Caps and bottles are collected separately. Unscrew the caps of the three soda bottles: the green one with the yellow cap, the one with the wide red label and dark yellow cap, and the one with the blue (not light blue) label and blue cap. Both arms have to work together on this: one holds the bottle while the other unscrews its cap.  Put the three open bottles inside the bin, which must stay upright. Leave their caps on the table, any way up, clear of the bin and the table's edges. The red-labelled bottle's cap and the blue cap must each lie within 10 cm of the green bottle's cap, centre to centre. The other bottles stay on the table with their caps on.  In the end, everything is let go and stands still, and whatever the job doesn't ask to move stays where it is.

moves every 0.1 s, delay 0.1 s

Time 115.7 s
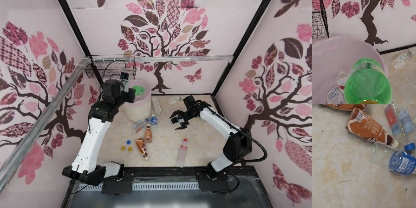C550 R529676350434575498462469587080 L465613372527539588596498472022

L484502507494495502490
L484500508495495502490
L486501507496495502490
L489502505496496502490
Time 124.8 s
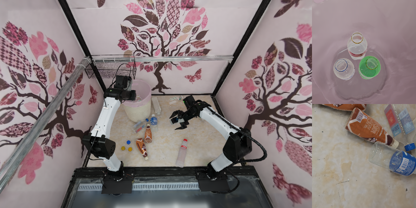C550 R529676350433575497462469587080 L458642388515570569599494485040

L497457480517501501500
L498471486512501501500
L499482495509501501500
L499489499506500502500
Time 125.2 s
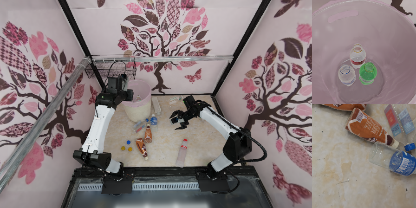C550 R529676350433575497462469587080 L457630381516561578599495484040

L499489501506500502500
L499487501507500501500
L499487501507501501500
L499487502507501501500
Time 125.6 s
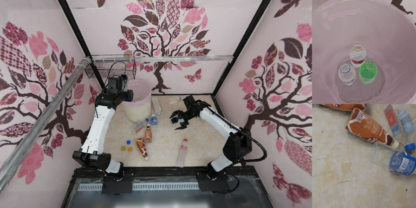C550 R529676350433575497462469587080 L457631380516561578599495484040

L499487501506500501500
L499490501505500501500
L499494500
L500498500
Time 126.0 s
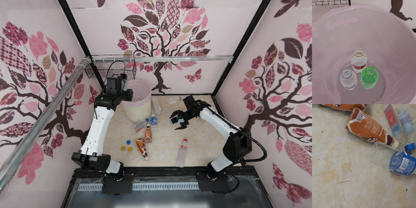C550 R529676350433575497462469587080 L457628381516557581599497483040

hold
L500502500
L500502500
L501502500
